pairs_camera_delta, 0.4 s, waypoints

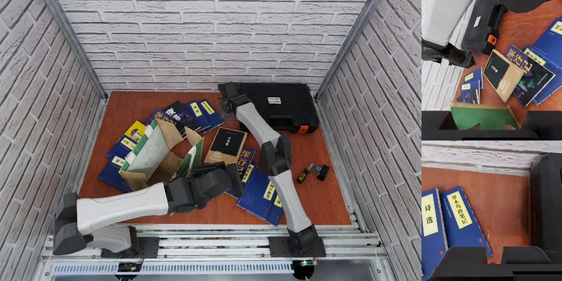R 76 -114 1098, -9 -11 99, 99 -8 8, 0. L -13 96 778, 33 -35 88, 30 92 25, 31. Camera 928, 1 -54 -84

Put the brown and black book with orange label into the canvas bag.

R: position x=+2 y=+9 z=+8 rotation rx=-1.5 ry=+0.5 rz=-0.3 | L: position x=+37 y=+76 z=+33 rotation rx=+18.6 ry=+5.3 rz=+16.7 grip=+1
